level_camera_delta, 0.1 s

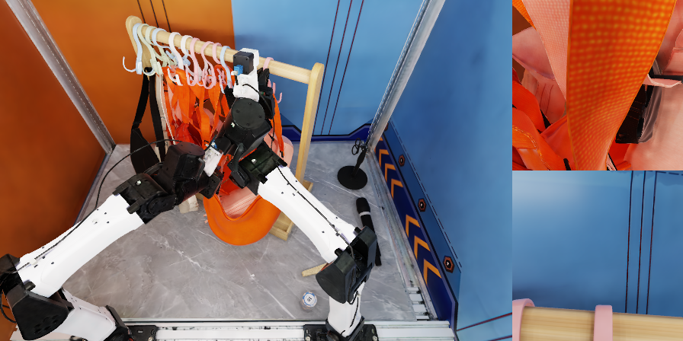R 10 324 535, 36 -24 90, 93 -2 -37, 9. L -120 560 465, 33 55 77, 80 28 -53, 6. Camera 873, -2 77 63, 100 2 0

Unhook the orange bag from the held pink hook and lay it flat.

R500500500500500500491 L501496501501500498494
